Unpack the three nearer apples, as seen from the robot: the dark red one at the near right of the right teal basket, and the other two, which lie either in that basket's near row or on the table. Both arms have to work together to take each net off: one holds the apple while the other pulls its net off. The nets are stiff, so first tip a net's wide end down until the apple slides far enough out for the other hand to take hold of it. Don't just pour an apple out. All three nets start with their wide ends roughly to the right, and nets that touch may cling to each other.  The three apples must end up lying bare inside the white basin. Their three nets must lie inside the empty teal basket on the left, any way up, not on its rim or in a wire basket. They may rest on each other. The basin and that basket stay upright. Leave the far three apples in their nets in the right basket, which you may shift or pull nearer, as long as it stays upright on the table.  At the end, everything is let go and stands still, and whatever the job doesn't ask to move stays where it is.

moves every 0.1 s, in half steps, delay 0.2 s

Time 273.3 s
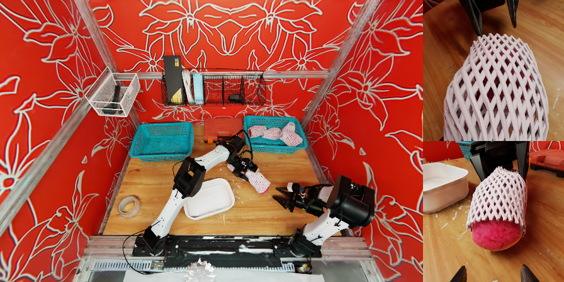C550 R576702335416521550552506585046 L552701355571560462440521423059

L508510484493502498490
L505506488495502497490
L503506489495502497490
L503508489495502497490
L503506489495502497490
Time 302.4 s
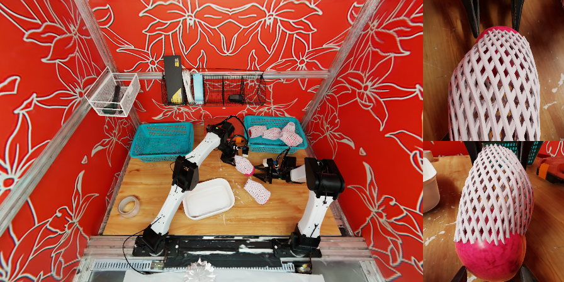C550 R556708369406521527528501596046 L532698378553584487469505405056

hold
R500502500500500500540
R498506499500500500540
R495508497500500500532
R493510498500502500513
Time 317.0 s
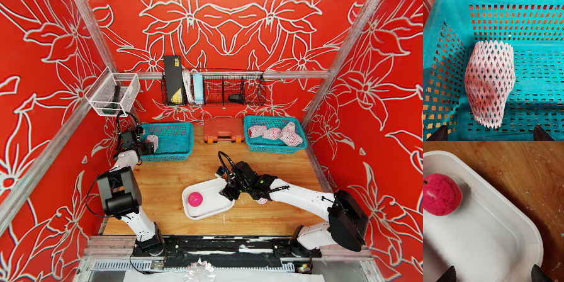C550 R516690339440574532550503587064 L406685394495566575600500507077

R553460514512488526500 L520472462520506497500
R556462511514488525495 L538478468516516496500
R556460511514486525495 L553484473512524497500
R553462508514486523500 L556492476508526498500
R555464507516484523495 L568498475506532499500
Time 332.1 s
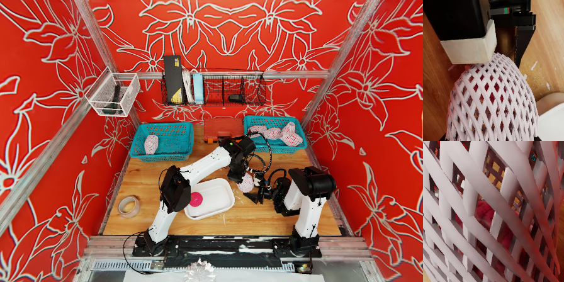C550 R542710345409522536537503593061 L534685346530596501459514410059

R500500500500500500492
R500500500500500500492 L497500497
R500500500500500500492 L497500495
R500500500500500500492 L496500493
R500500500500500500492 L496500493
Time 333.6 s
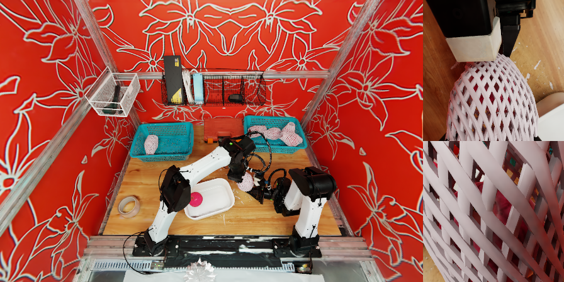C550 R542710345409522536538503593019 L533685347530596502460514410059

R500498500500500500493 L503500495
R500498502500500500495 L502500493
R499498502500500500495 L501500494
R499498502500500500495 L501500494
L501500496
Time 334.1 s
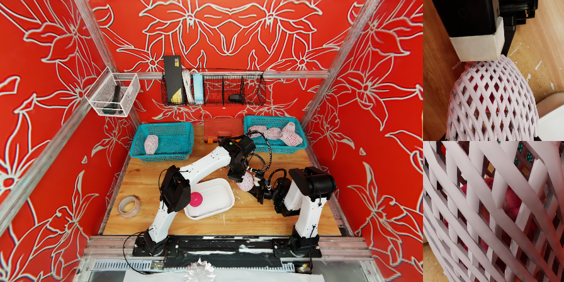C550 R542710345409522536538503593001 L534685347530595502460515410059

L501500496
hold
hold
hold
hold
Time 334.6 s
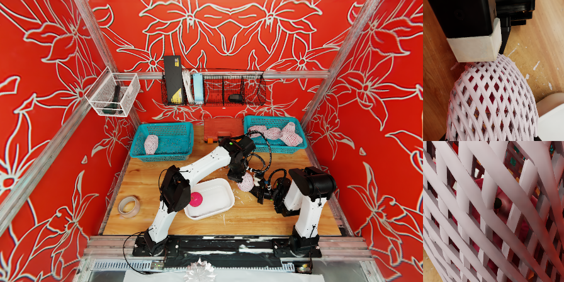C550 R542710345409522536537503593000 L533685347530595501460514409059

hold
hold
hold
R500498500502500500540
R500500500502500500540
R500498498502498501540 L503500505
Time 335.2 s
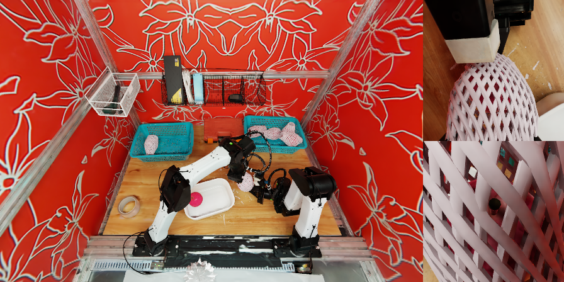C550 R542710345410523537538503592017 L533685345529596499459512409059

R497494495503496503540 L509498520509498494500
R496494493503494503540 L510498524511498493500
R496494491503494503530 L515498535515496492500
R497498488500494502514 L522500546518494489500
R497500488497494503505 L523502550520492489500
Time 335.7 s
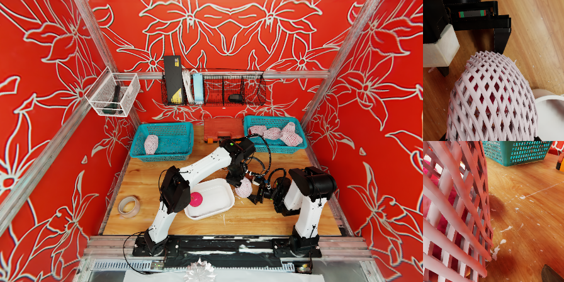C550 R542710347411522539540501592095 L530685340525596491456503410059

R497502488495494503500 L525500554522492488500
R497502488495494503500 L523502554522492488500
R498502490496496501500 L523502554522492488500
R498504492 L524502556522492488500
R499504494 L524504558522492490500
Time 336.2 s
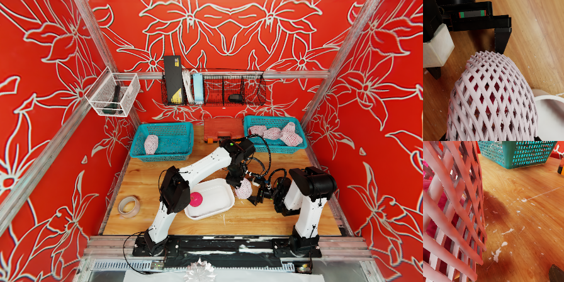C550 R542709346410521537538500593097 L530685339525596490456503410059

R499504496 L522504558522492490500
R499506496 L522504558522492490500
R500504498 L524504558522492490500
R500506498 L524504558522492490500
R501504498 L522504558522492490500
R502504500 L523504560522492490500
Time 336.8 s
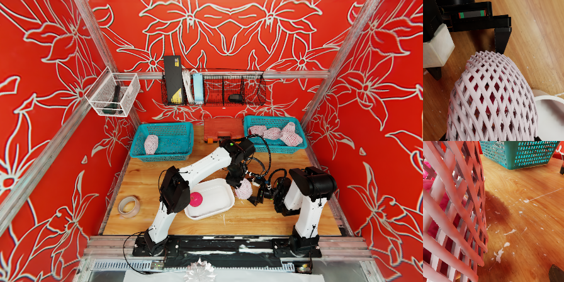C550 R542709345409521536537501593097 L530685339525596490456502410059

L523504560522492490500
L523504560522492490500
L522502558522492490500
L522504554520492491500
L518504547517492492500
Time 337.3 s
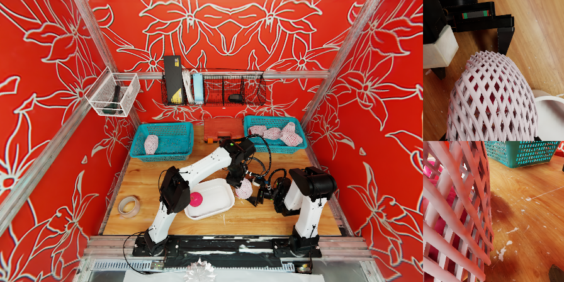C550 R542710345409522535537503593097 L531685340526596493456505410059

R504500507 L507506527510494498500
R504504507 L497504511
R504506507 L490500500
R504506507 L486500495
R504506507 L488500493
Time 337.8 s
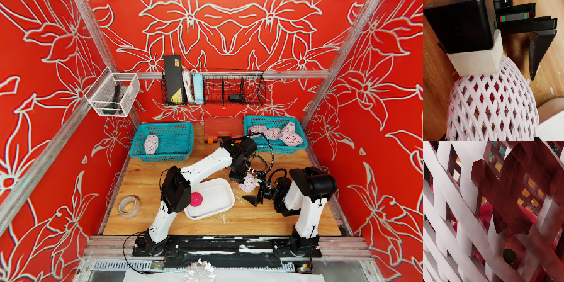C550 R541709344408521534535502594097 L536685346531595502459516410059

R503506505 L487500491
R503504503 L489498490
R502504501 L492496492
L495494495
L497492497
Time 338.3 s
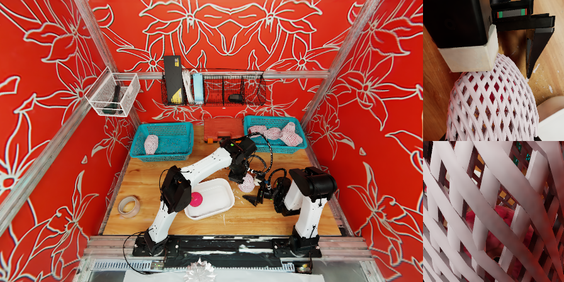C550 R541709345409522536537502593097 L534686346529596501459514410059

L500492498
L502492500
L502492500
L502492500
L502492500
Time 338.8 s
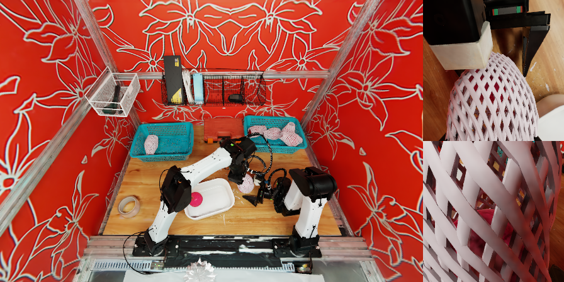C550 R542709345409522536537502593097 L534687345528596500459513410059

L502492500
L502492501
L502492501
L502494500
L502496501
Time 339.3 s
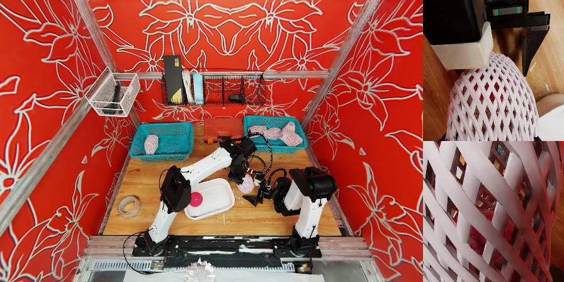C550 R542709345409522536537501593097 L534686345529596501459513410059

L502496501
hold
hold
hold
hold
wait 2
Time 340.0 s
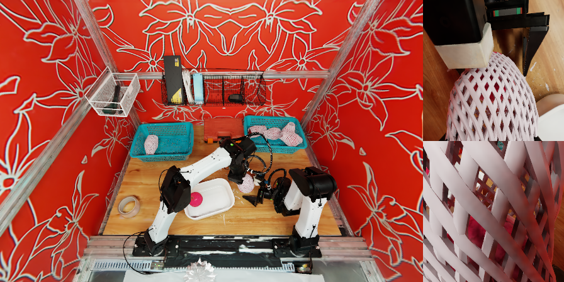C550 R542710345409522536537502593097 L534686345529596501459513410059

hold
hold
hold
hold
hold
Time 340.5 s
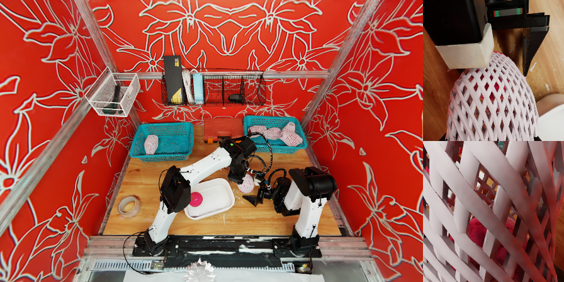C550 R542710345409522536537502593097 L534686345529596501459513410059

hold
hold
hold
hold
hold
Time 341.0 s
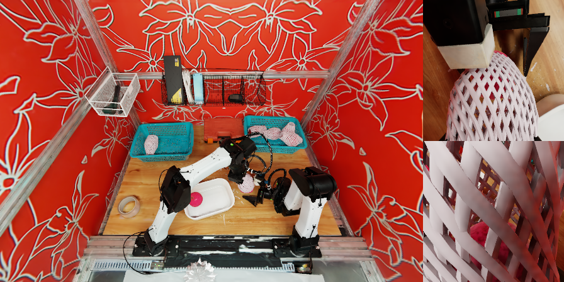C550 R542710345409522536537502593097 L534685345529596501459514410059

hold
hold
hold
hold
hold
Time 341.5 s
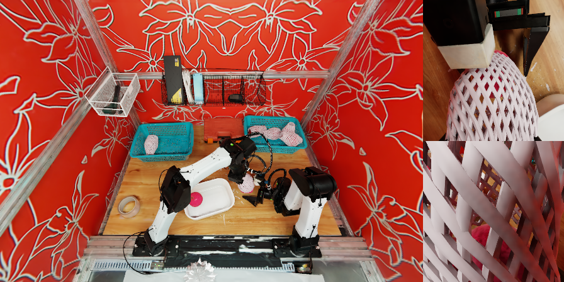C550 R542710345409522536537502593097 L534685345529596501459514410059

hold
hold
hold
hold
hold
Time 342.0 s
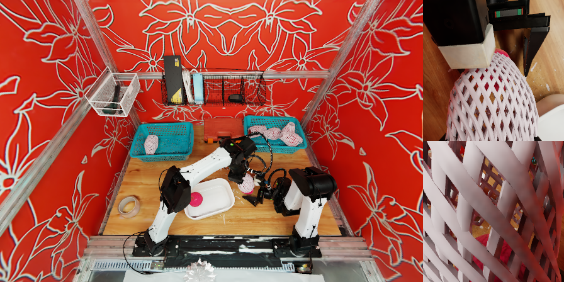C550 R542710345409522536537502593097 L534685346529596501459514410059

hold
hold
R502500501
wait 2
R500500502500500500495
R500498502500500500495
R500498502500500502492
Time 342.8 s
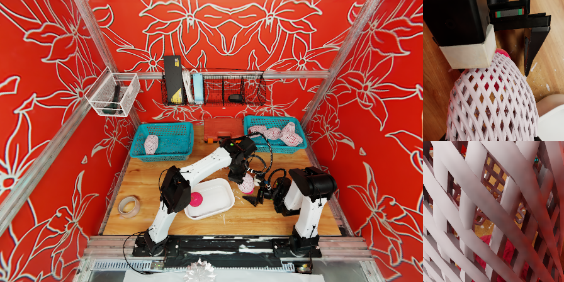C550 R541710345409522535537503593095 L534685346529596501459514410059

R500498502500500502492
R501498504502500501492
R501496504502502501492
R501494504502502501492
R501496504502500500492
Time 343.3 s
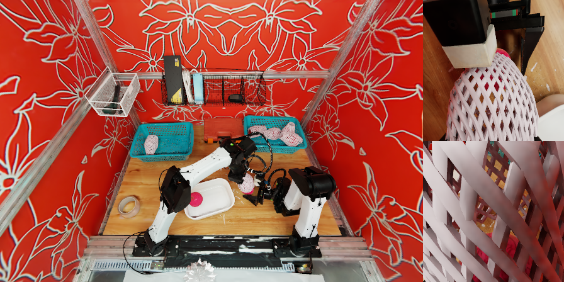C550 R541710345409522535536503593081 L534685346529596501459514410059

R500498502500500500492
R500500502500500500492
R500498500500500500492
R500500500500500500492
R500500500500500500492
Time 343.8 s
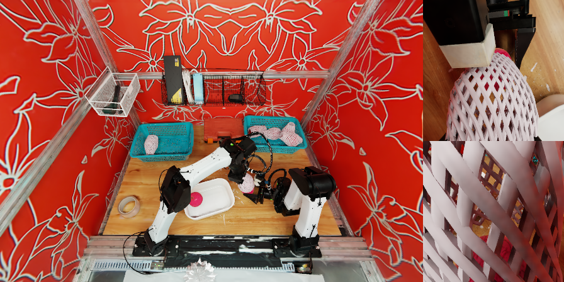C550 R542710345409521535537502593066 L534685346529596501459514410059

R500500500500500500492
R500500500500502500492
R500500500500502500492 L497502497
R500500502500502500495 L497502497
R500500502500502500495 L497502497
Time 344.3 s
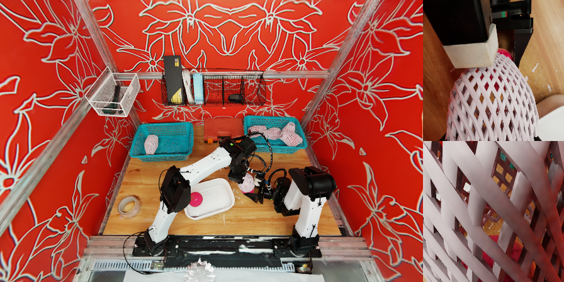C550 R542710345409521535536502593058 L534685346530595502459514410059

R500500502500502500506 L497502497
L497502497
L497502497
L497502497
L497502497
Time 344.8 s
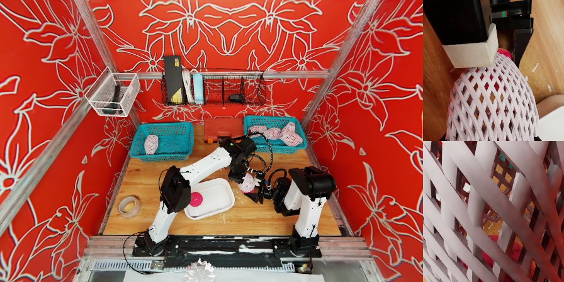C550 R542710345409521535537502593058 L534685346530595502459514410059

L496502499
L496502499
L498502499
hold
L486488503
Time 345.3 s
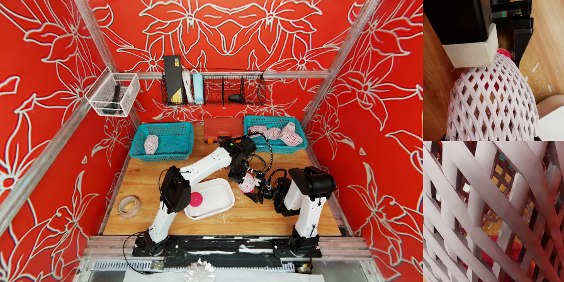C550 R542709345409521536537502593058 L534685346530595502459514410059

L473474509
L464458511
L452442514
L447422517
L447410521503498495500
L441420529506488490500
L431434531507478486500
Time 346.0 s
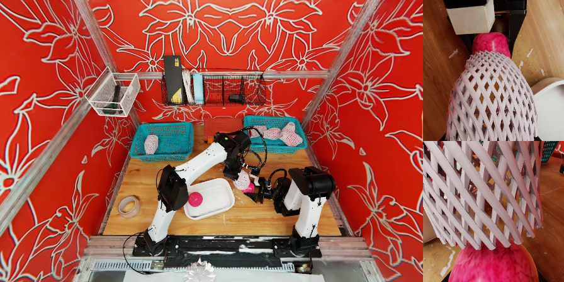C550 R542709346409521537538502593058 L525676350529596501461512409059

R488490495497498495500 L441456527507478486500
R480478493494500491500 L459472526507480486500
R473468492493500487500 L482484527509482485500
R469466491492502483500 L489490530507482486500
R471478493487504481500 L487486530509482485500
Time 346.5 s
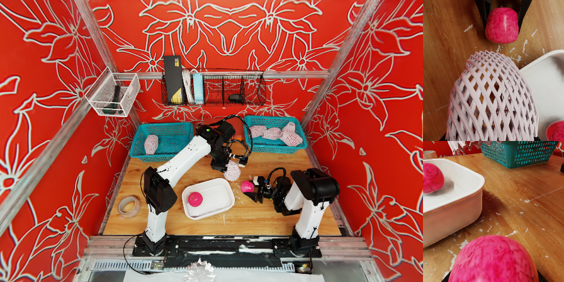C550 R539704345410524536537501593058 L514670353532594506473515405059

R473484492485504479500 L484480535511480485500
R473484492484506477500 L481478533511478485500
R473482490484506475500 L480476536511478485500
R470476489483506473500 L478478536510476483500
R470472489483506471500 L476480537510476483500
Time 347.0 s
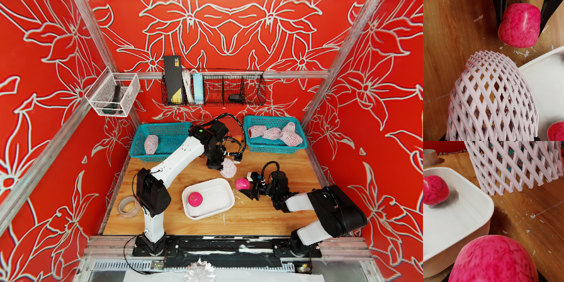C550 R532697344413533536538501592058 L509670357535593511483518403059

R464472486482508467500 L471478540512474483500
R459474483481508465500 L468474545514470480500
R448478480480510462500 L461472551515466478500
R444482481477512458500 L456470556515464478500
R466490486482512467500 L472472546514472480500
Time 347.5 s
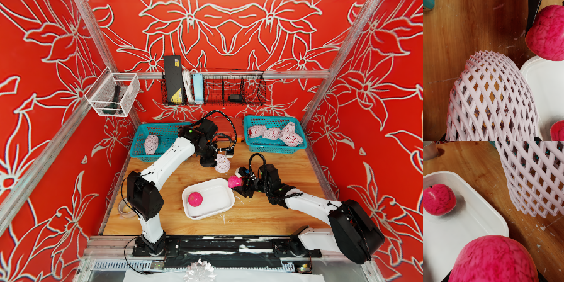C550 R521689342420550533538501592058 L500669362538590520500521402059

R466508488481514465500 L473472548514472480500
R461524483480516460500 L467474549514470480500
R448518480482512461500 L462476548514470480500
R440514482485512465500 L456472554516466480500
R445520487487514464500 L454470556517464477500
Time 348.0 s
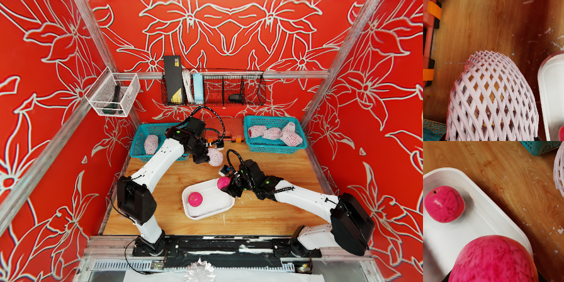C550 R506688338435570528541502591058 L490667369540586531523524406059

R456524488488512468500 L463470550518468479500
R466540488489512472500 L454470556517464477500
R477552489490510476500 L447468562519460477500
R486540493494508483500 L459472553516468480500
R493546496498506490500 L454472556518466479500
